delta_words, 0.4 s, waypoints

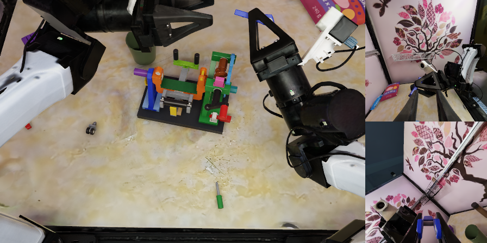R 114 366 338, -45 -44 78, 31 74 59, 24. L 25 319 312, 99 -11 -9, -8 10 -99, 30. Camera 712, -1 91 41, 100 1 0

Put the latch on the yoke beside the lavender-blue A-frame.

R left 10 up 15 near 15 tipnear 18 ccw 18 tipleft 21 close 24 L right 3 down 3 away 1 tipaway 1 ccw 1 tipright 1 open 1
